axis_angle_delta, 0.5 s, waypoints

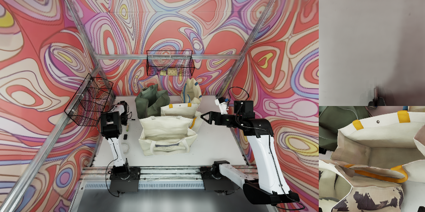R 234 -209 349, 57 54 -62, 24 -83 -50, 92. L 389 397 15, -3 23 -97, 100 6 -1, 1. Camera -124 67 893, 63 1 -77, 0 -100 -1

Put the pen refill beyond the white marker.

right position: 0.0 0.0 0.0
left position: 0.3 -0.6 3.9; rotation: -0.99 -0.09 0.13 0.5; gripper: 0.0
